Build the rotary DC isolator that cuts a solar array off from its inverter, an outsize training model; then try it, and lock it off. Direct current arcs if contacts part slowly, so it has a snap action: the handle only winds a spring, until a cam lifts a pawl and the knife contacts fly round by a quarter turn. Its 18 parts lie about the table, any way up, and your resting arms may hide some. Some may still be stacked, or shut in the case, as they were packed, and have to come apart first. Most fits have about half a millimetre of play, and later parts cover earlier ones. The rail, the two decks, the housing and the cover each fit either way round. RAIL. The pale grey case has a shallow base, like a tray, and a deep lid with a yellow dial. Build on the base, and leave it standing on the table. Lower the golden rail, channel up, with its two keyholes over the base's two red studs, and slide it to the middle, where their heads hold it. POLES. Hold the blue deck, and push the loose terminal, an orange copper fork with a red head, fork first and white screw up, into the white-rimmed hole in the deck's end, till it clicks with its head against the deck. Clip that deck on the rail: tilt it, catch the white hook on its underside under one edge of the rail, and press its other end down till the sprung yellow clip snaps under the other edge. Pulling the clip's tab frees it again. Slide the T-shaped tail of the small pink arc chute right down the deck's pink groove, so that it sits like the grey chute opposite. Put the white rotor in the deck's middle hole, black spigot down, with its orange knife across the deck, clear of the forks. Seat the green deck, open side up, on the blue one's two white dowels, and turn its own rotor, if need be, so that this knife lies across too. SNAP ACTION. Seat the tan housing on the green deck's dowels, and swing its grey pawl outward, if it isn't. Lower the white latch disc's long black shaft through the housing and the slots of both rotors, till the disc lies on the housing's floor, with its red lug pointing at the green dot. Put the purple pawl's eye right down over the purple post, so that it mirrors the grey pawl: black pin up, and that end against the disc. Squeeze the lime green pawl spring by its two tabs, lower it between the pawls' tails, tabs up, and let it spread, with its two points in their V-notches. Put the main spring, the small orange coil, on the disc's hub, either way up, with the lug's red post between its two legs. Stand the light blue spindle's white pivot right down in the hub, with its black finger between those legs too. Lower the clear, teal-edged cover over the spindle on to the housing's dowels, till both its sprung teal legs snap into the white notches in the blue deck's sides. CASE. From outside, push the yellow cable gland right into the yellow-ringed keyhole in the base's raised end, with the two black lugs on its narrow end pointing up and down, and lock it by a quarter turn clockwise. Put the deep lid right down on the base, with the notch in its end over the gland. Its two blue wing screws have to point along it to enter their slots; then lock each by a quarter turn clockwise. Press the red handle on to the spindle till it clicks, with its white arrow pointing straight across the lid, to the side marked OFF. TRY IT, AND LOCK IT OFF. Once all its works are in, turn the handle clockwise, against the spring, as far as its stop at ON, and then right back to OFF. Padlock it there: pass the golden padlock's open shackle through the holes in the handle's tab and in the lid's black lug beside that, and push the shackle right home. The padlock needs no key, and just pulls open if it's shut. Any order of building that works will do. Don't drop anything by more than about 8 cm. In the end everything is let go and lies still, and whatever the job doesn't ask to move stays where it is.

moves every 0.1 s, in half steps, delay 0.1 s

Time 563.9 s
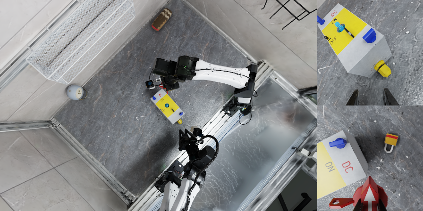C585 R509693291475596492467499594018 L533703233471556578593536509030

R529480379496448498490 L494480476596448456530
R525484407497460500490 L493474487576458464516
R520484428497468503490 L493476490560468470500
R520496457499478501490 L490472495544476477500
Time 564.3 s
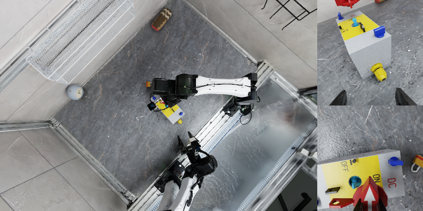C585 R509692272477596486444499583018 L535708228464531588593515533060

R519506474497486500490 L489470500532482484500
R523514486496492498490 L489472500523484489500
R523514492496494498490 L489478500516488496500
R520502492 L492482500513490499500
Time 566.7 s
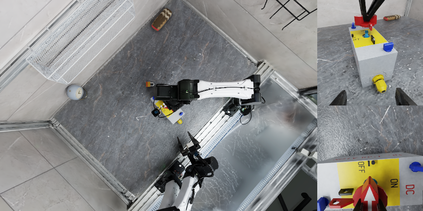C585 R513695267480596482438501578018 L534704228457520588590501543053

R522474529 L500502500500500500483
R531474539501498507490
R561482561501498507490 L489506505480504505500
R586494573 L476512512457508510500
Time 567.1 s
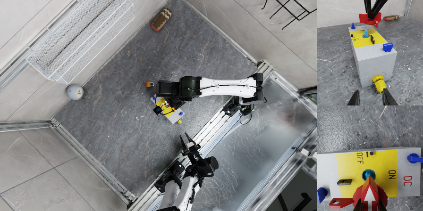C585 R517693271481597483437501578018 L534704228458520588590501543028

R595502583501496504490 L454488527445506506500
R595508589501496504490 L440468535441504501500
R591512585500494506490 L434464543436504497500
R591514582501494504490 L437474546431508494500
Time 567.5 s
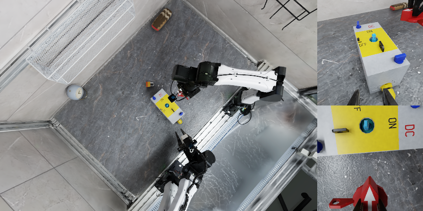C585 R534694285481597483439502579018 L525697235455537581588505547028

R577512570501494504490 L439494555428512485500
R566510558501494504490 L443506562427512478500
R547510541500494503490 L447522572432512468500
R537510528 L454526579436510461500
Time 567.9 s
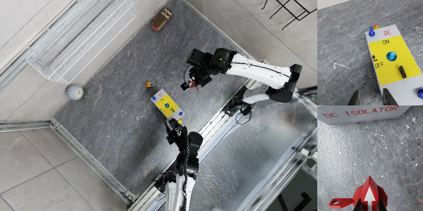C585 R547695298480597484440501580018 L511690248455562564586511549028

R521506513 L460530580443510457500
R513506502 L464530578450508456500
R507504496 L473524570461506459500
R507504496 L477520560466504464500
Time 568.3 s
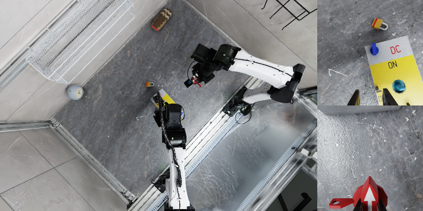C585 R549696301479596484438500578018 L500692266468583545587507548028

R507504496 L486516546475504471500
R507504496 L490514539484504477500
R506502497 L498524513486504483500
L503532494488504490500
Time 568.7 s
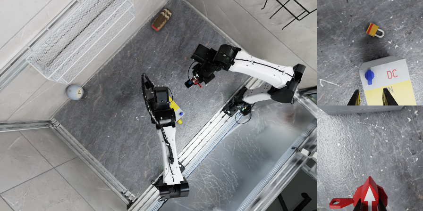C585 R550696300480596483437501578018 L496694277479590537588500548028

L505526487490502493500
L505518487493502496500
L502518487493502496500
L502518487493500496500
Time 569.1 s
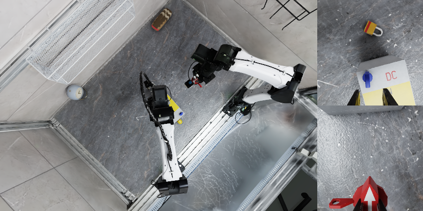C585 R550696300479596483437501578018 L496695277482592536588499547028

L502518487492500497500
L499518487493500498500
L500516489493500498500
L499514490
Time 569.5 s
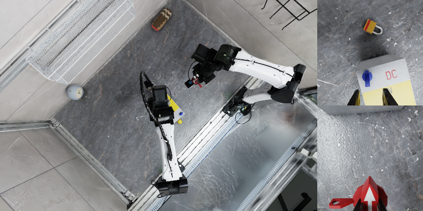C585 R550696300479596483437501578018 L497696277483592535588499547028

L499508496
L500504497
hold
hold
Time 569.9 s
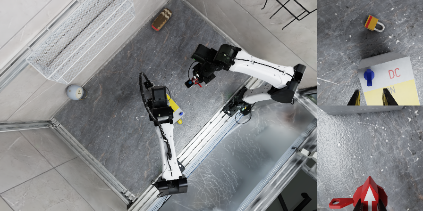C585 R550696300479596483437501578018 L496697276483593533588499547028

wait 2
L494508506501496501500
L491516508501492501500
L491516511501492501500
L490514515504492502500
L487510518507494502500
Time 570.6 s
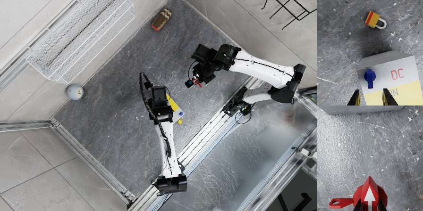C585 R550696300480596483437501578018 L496700275484594531588500548028

L487508518508494503500
L487508518508494503500
L488510517506494503500
L490512518506494503500
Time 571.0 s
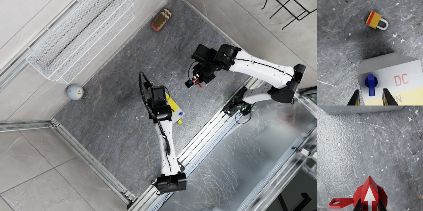C585 R550696300480596483437501578018 L496703276483594531588500548028

L490506515506494503500
L490502512506494503500
L490496512507494502500
L490494512507494502500
